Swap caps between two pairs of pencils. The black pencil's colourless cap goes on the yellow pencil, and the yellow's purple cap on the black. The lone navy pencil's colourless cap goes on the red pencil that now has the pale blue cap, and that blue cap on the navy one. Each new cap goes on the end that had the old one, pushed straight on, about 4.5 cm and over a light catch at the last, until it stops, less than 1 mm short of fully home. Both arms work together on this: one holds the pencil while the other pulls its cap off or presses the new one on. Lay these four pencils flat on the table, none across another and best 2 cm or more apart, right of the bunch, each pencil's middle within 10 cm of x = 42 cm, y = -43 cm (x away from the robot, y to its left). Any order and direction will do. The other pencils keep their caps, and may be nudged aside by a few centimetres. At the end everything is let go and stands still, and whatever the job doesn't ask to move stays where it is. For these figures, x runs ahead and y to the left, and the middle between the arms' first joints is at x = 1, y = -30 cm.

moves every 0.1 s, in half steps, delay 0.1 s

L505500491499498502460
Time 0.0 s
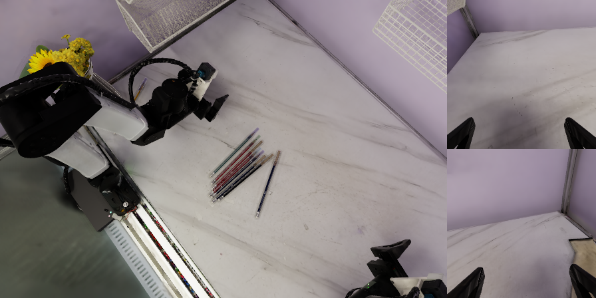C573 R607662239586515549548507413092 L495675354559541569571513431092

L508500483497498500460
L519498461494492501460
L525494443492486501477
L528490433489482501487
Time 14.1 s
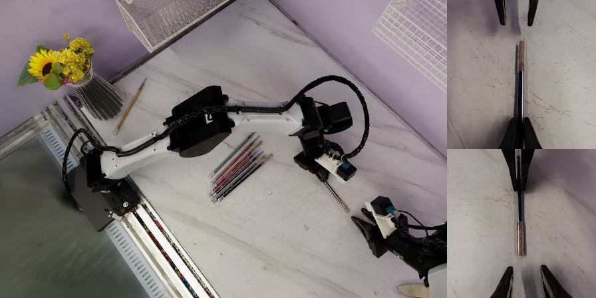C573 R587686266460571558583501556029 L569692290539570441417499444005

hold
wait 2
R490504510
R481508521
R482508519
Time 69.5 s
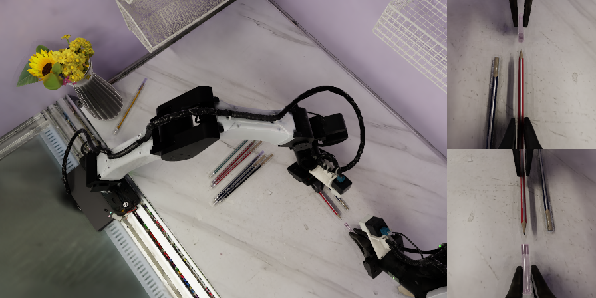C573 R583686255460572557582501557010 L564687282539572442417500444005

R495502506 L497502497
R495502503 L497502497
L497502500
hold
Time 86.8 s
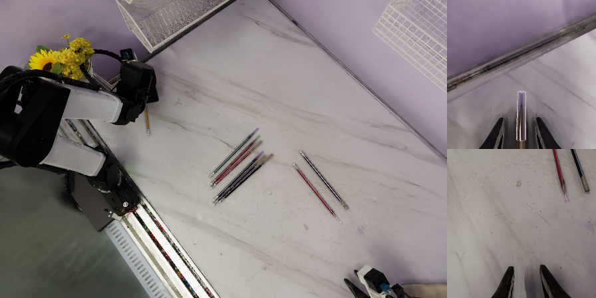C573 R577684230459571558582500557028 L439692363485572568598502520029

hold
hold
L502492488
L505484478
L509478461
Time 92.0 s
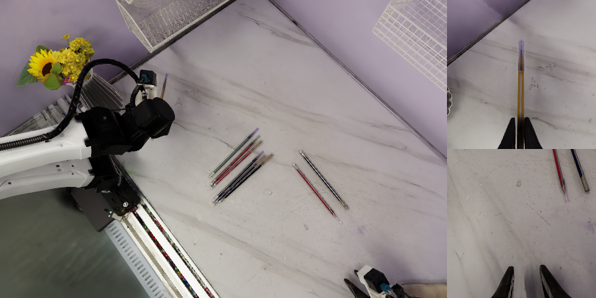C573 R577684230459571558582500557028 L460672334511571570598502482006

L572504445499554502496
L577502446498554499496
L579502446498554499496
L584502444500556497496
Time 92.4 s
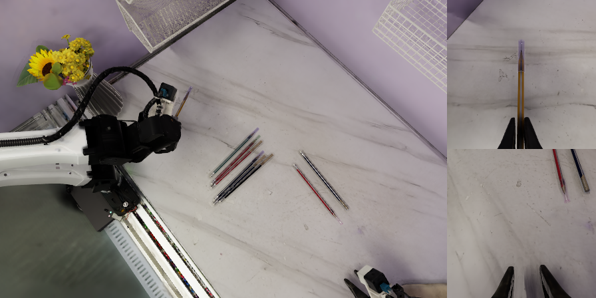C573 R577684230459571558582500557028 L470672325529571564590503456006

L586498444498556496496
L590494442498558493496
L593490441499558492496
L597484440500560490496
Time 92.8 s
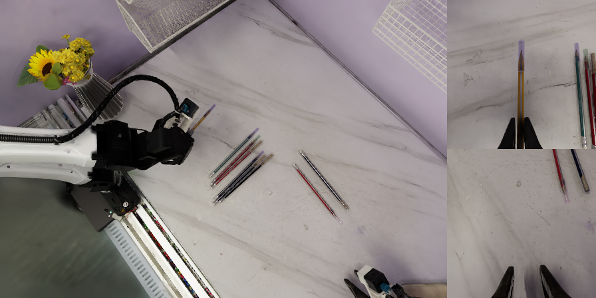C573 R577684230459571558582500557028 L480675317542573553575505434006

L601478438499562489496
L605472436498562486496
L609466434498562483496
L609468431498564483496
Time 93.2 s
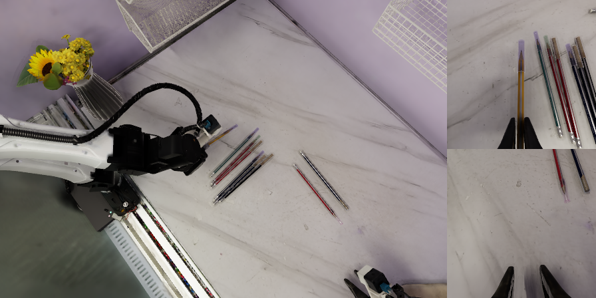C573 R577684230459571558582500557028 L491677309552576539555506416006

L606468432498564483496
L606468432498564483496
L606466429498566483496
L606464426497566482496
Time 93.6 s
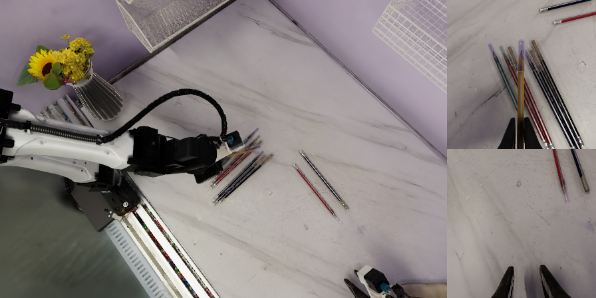C573 R577684230459571558582500557028 L503678300560577522530504405006

L604464425497566482496
L601466425497568482496
L598466422498568483496
L595468423497568485496
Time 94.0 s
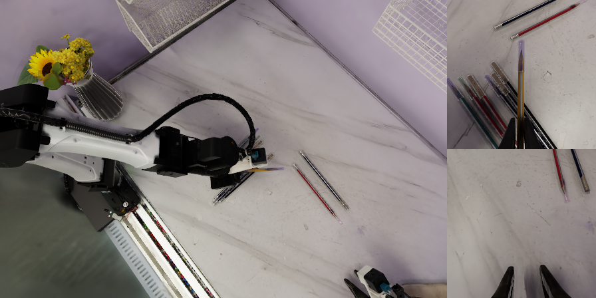C573 R577684230459571558582500557028 L516677292564577503503502400006

L594468422497568485496
L591470422495568483496
L584474421496568486496
L577478421496568489496
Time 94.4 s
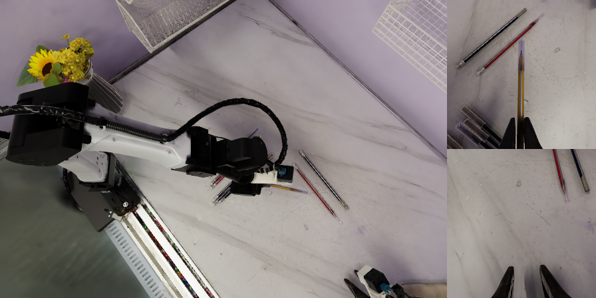C573 R577684230459571558582500557028 L530676283564575484475501403006

L572482420496568492496
L570484420495568493496
L564488420494570495496
L558490421494570495496
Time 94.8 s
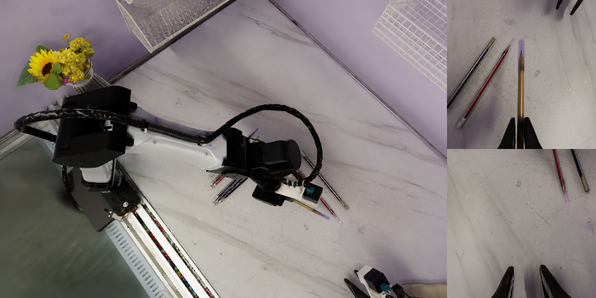C573 R577684230459571558582500557028 L544675274558574467449501414006

L551500423494568498496
L547510425494566498496
L530530437493554499496
L512548450493544499496
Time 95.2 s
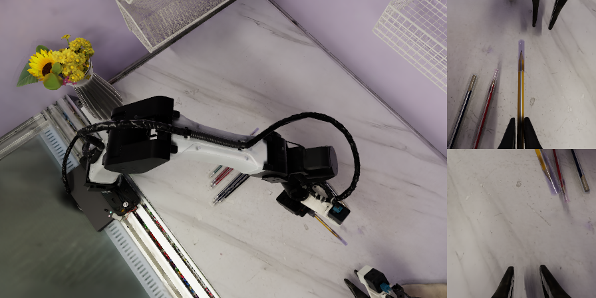C573 R577684230459571558582500557028 L556676265548574452427502431006

L494556467492530501496
L494552475491520498496
L499534479491516495496
L502524481492512491496
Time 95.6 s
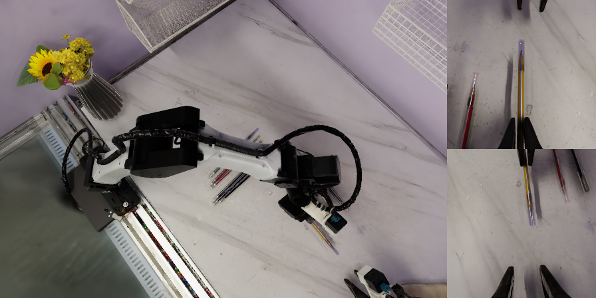C573 R577684230459571558582500557028 L556686262539575447421499439006

R489506514 L501520480491512492496
R480512528 L499522482491510492496
R474516536 L501518483491510492496
R470514537 L498516483492510494496
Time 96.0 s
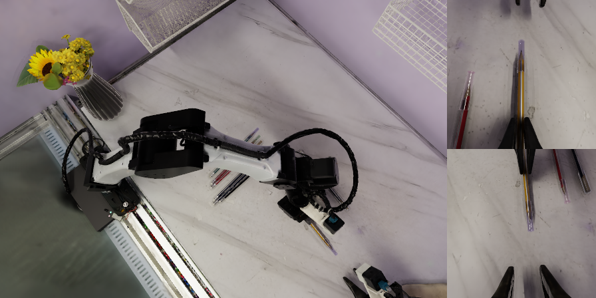C573 R576686231459571558582500557028 L557690262540575447420499440006

R478510534 L499510482492510494496
R490504522 L498508483491510495496
R492502522 L498508483491510495496
R492500519 L495508483493510497496
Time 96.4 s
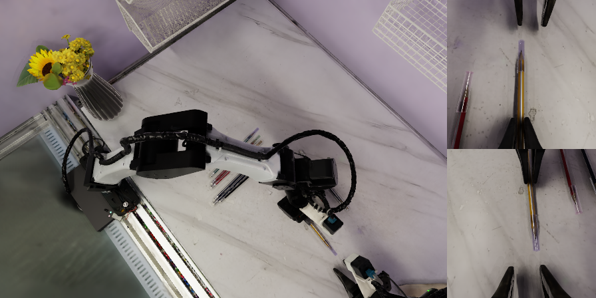C573 R573688235459571557582501558028 L557691262540574447420500440006

R488502521 L494508485493510497496
R487502520 L494506485493510497496
R487502520 L494506485493510497496
R487502520 L496506486494508498496
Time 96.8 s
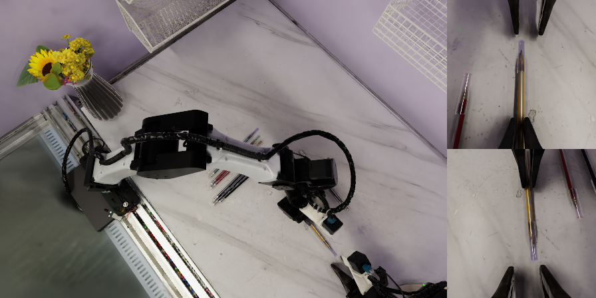C573 R572689238459571557582501557028 L557691261540574445419500441006

R489500514 L496504489496506499496
R494496511 L497502495
R497494507 L497500497
R496494505
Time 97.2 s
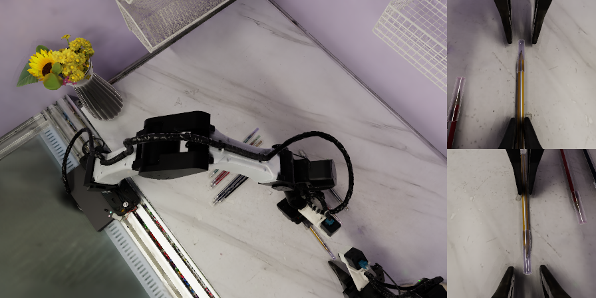C573 R571690239459571557582501557028 L557692260539572443418500443006

R496494505
R493494505
R495494503
R496494505
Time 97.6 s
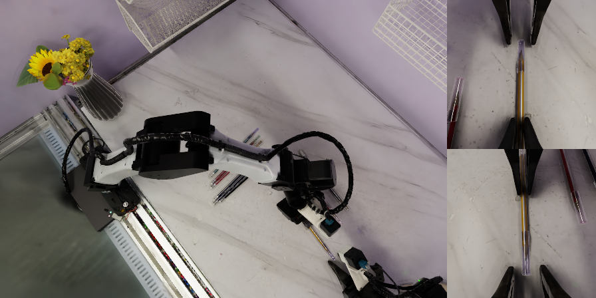C573 R570690239459571557582502557028 L556692260539572442417500444006

R502492504
R503494503
hold
hold
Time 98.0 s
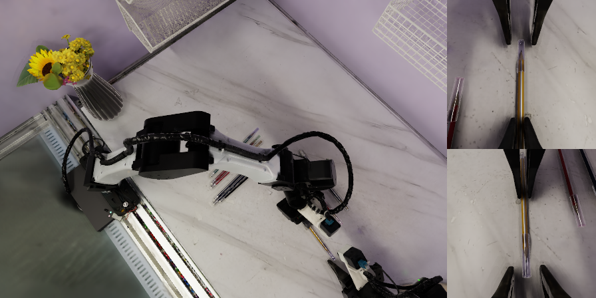C573 R570689240460571558582500557028 L556692260539572442417500444006

hold
R496502505
R492504509
R490506512
R492506509
R498504506
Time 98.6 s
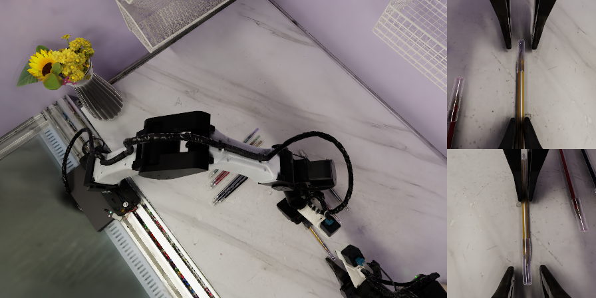C573 R569690241459571558582500557028 L556692260539572442417500444006

hold
hold
hold
hold
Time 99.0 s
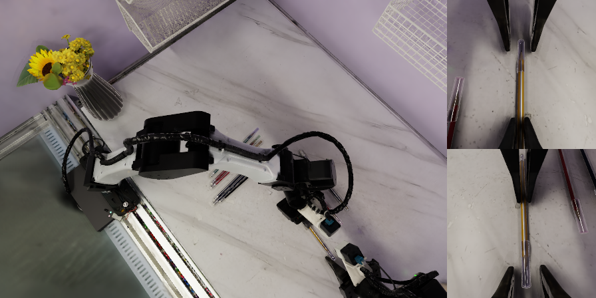C573 R569690242460571558582500557028 L556692260539572442417500444006

R497502500497502500473
R497500500499502502473
R497500500500502500489
R500500500498502499492
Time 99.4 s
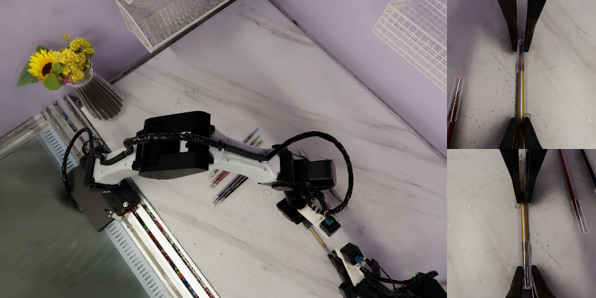C573 R569690242460571558583500556009 L556692260539572442417500444006

R500500500498502499492
R500500500499500502492
R504500495497502500492
R507498488
R515498478496504499492
R521498468496504499492
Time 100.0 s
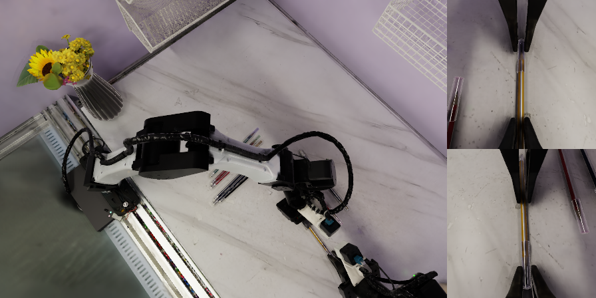C573 R569690242460571558583500556009 L556692260539572442417499444006

R528498459
R537498450 L502500504
R543498447 L502500504
R546498450501498496492 L503500505
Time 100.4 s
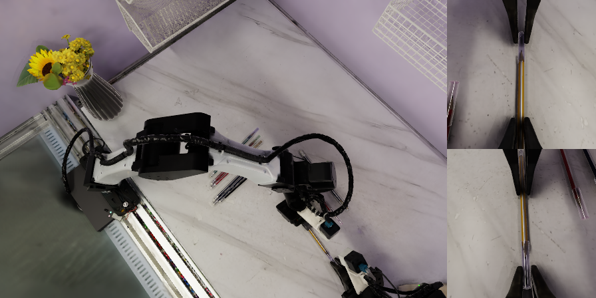C573 R571690237460571558584502554009 L556691259538572442417500445006

R539498452503494497492 L501502506
R532502451501494498492 L496506505
R510504459501492498492 L493508505
R492504465500492500492 L495506503
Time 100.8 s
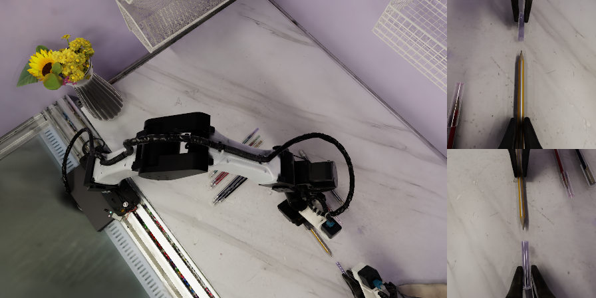C573 R577688230463571560585500553009 L557691259539572442417500444006

R478506470499492502492
R474508472497494503492 L504498501
R474506474497496503492 L504498501
R482504475 L504498501
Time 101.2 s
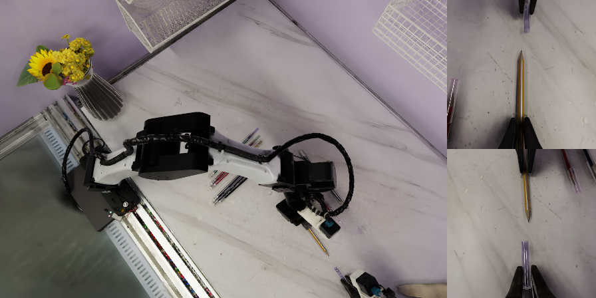C573 R575689227461571559584500555009 L556692259538573443417499444006

R483504476 L503498500
R485506477
R489506481
R494504485
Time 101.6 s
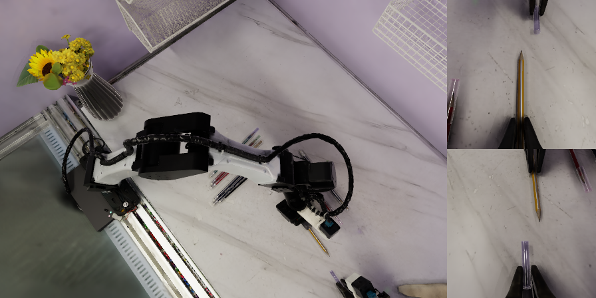C573 R572689225460570559584502555009 L556692259538572442417499444006

R500504487
R502504488
R502504488
R502504488
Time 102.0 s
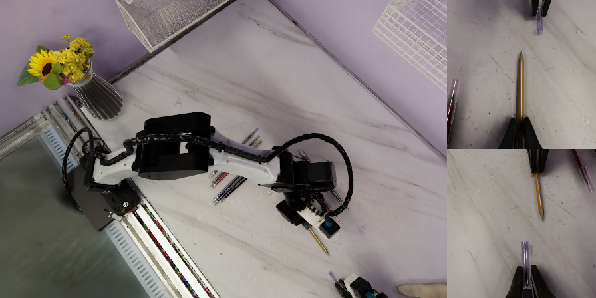C573 R571689225460570559584502555009 L556692259538572442417500444006

R500504490
R499502492
R497502495
R498500496
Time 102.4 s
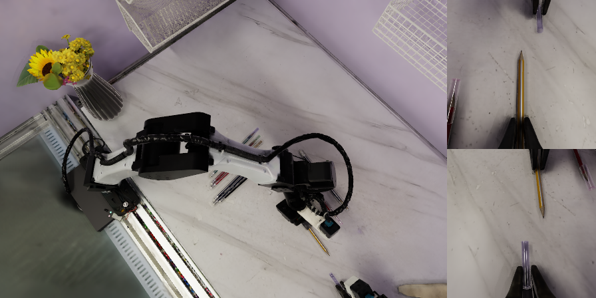C573 R572690224461571559583500556009 L556692259538572442417500444006

R497500497
hold
hold
hold
hold
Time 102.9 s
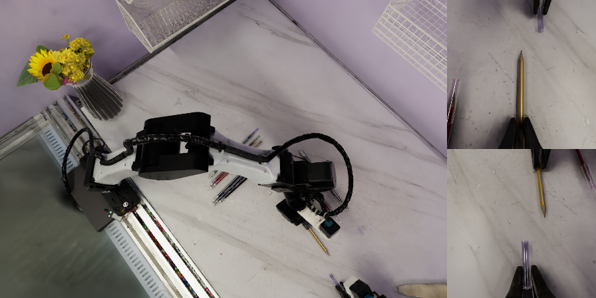C573 R572690224461571558583500556009 L556692259538572442417500444006

hold
hold
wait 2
R500500500500500500520 L501498498498500499526
R500500500500500500520 L501498498498500499526
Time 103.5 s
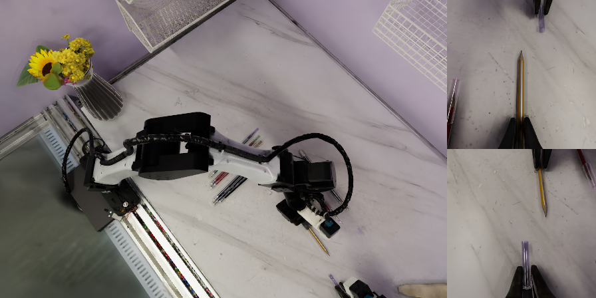C573 R572690224460571558583501556011 L556692259538572442417499444009

R500500500500500500516 L503498500500500500518
hold
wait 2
R500478500 L502460501
R500458500 L502422501
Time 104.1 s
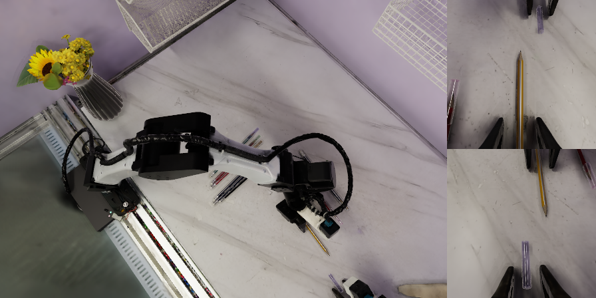C573 R571690223460571558583501556028 L556692259538572442417499444030

R502446501 L502400501
R506446502 L507384501
R508460509 L503400503499498494500
R509472515 L496428502500496497500
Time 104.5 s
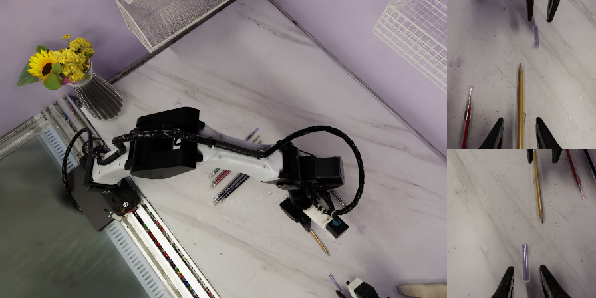C573 R572683224461571558583500556028 L557681259538572442417500444030

R516484528 L482462509500486503500
R523492542 L479478514500480503500
R530504558 L472486521500466503500
R533516568 L476484530501458498500
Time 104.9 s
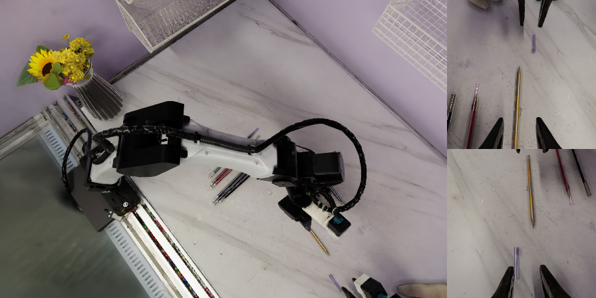C573 R574679227461572558583499556028 L553676260540572444420497440030

R538526571499500504500 L481478533502448494500
R539528573 L486472537503444490500
R536524560 L490470538503440487500
R528520548 L490470538503440487500
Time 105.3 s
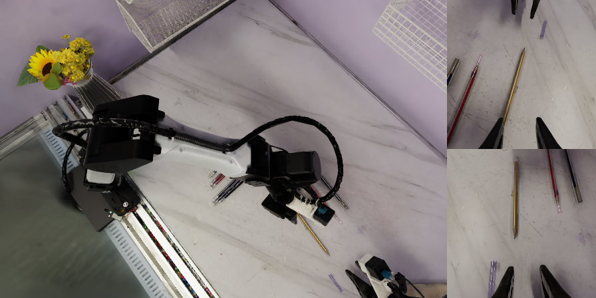C573 R578682236459572556582502558028 L546677265549575455436495423030

R521514532504504501500 L490472538503438487500
R516510525506502499500 L488474534504438488500
R511508522506502499500 L487478536504438488500
R509508520 L484480539504438488500
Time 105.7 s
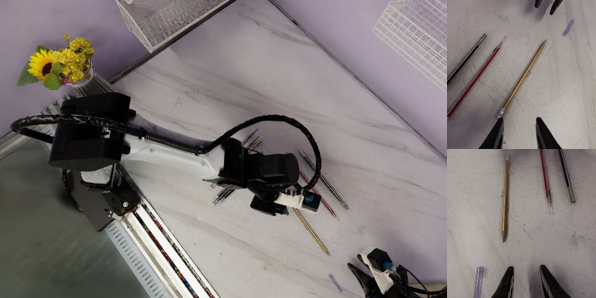C573 R580683239460573556582502557028 L540676271560575472460498408030

R508508519 L482488542503438490500
R506508518 L479494542502436488500
R506506515 L476500542503436487500
R506502512 L475502544504436488500
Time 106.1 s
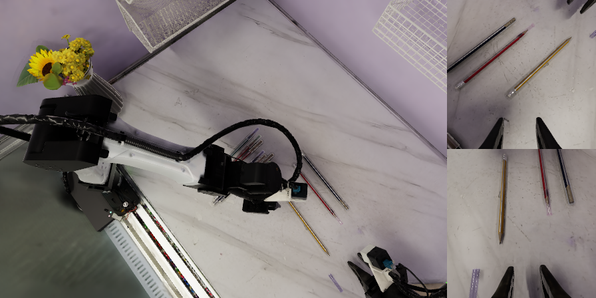C573 R581684240460572556582501557028 L534678275564576491486499401030

R505498507 L476504545504436488500
R502498504 L476502545503434487500
L474506546503434487500
L470508547504434488500
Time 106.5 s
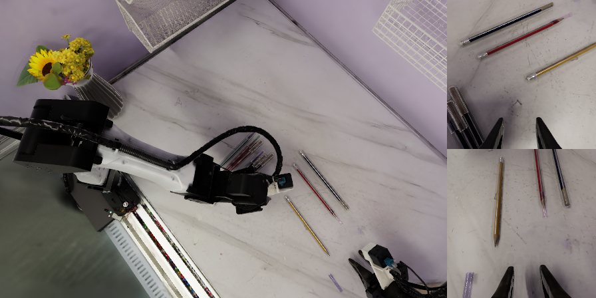C573 R582684241460571558583500556028 L528682280564576510514501401030

L471506546506436487500
L471504543506442487500
L473504537506450489500
L475506534506458492500
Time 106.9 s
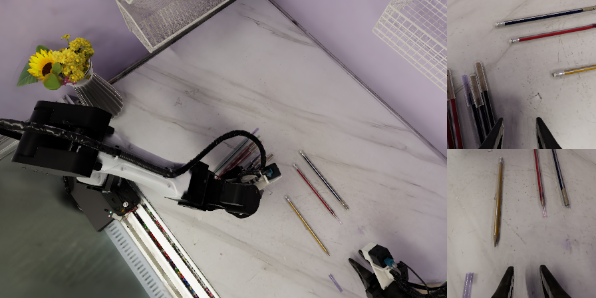C573 R582684241460571558583500556028 L524685285561574527540501408030

L476506530507464495500
L473510527508468499500
L473514524509472502500
L472516521509474502500
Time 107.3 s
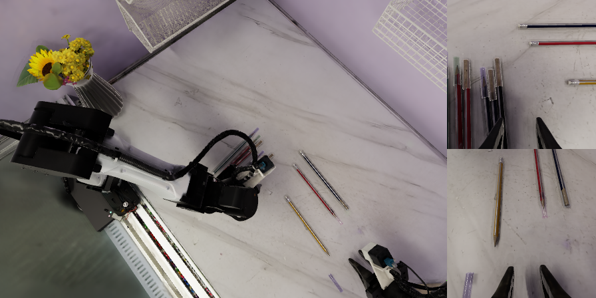C573 R582684241460571558583500556028 L522684288558573536554499416030

L472516521510476503500
L474516520510476503500
L478512518510482503500
L483508515510488503500
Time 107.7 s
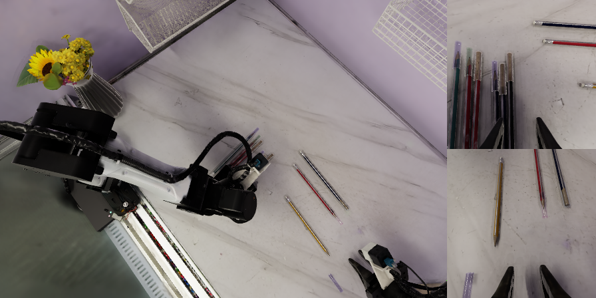C573 R582684241460571558583500556028 L519686290554573542562499421030

L488504511509492502500
L490504510509494502500
L491504508510494503500
L492504509510494503500
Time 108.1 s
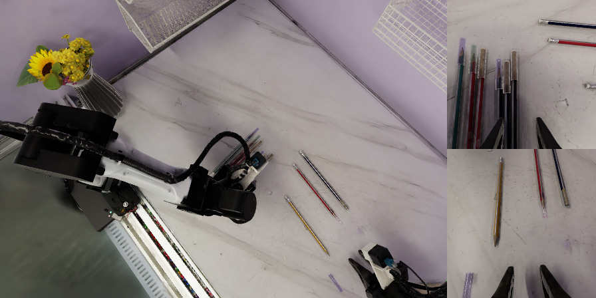C573 R582684241460571558583500556028 L519686290553573543564499423030

L494504508509496502500
L496500505506498502500
hold
hold
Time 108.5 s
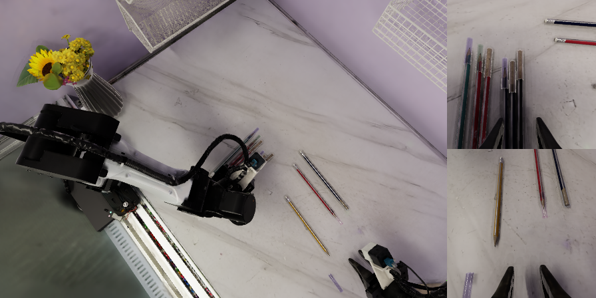C573 R582684241460571558583500556028 L517687292551572547565503424030

hold
L504498498
L504498498
L504498498
L504498498
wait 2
